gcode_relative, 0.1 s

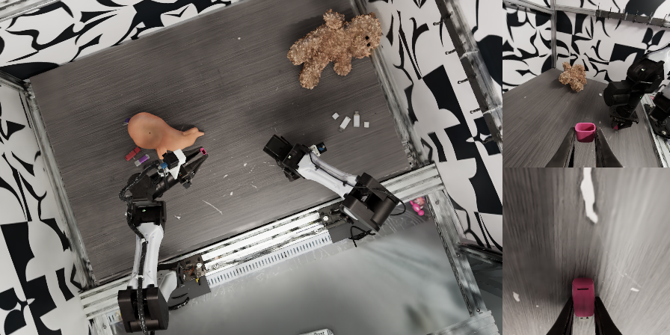R 205 -170 13, 0 0 -100, -99 -12 0, 19. L 309 70 252, 26 -96 -9, -95 -27 16, 19. Camera 172 -28 1389, 5 -1 -100, -34 -94 0

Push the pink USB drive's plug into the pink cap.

T1 G91 G1 X-0.2 Y1.3 Z9.4 A0.3 B0.4 C0.0 S12.0
T2 G91 G1 X-7.6 Y-6.1 Z-2.3 A-0.5 B-1.4 C-2.8 S12.8
